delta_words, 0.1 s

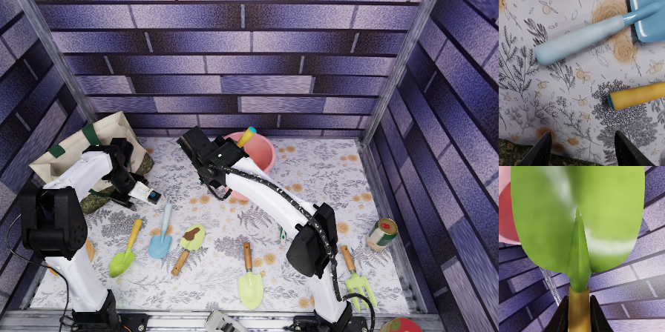R -36 582 552, 31 45 84, -72 -47 52, 19. L -376 796 506, 9 100 4, -38 7 -92, 60. Camera 881, 0 77 64, 100 0 0

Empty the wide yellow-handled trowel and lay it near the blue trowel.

R left 14 down 8 near 36 tipnear 8 ccw 9 tipleft 4 close 19 L open 1
